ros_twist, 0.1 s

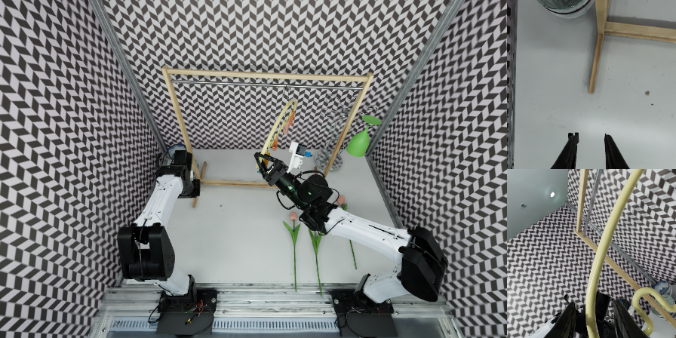R 323 56 423, 63 70 33, 65 -24 -72, 36. L 356 336 164, 32 14 -94, 11 -99 -11, 28. Camera -108 72 902, 62 0 -78, 0 -100 0

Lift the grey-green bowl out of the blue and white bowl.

right_twist: {linear: {x: 0.003, y: -0.003, z: -0.002}, angular: {x: 0.00, y: 0.00, z: 0.00}}
right_gripper: {position: 0.000}
left_twist: {linear: {x: 0.000, y: 0.000, z: 0.000}, angular: {x: 0.00, y: 0.00, z: 0.00}}
left_gripper: {position: 0.027}
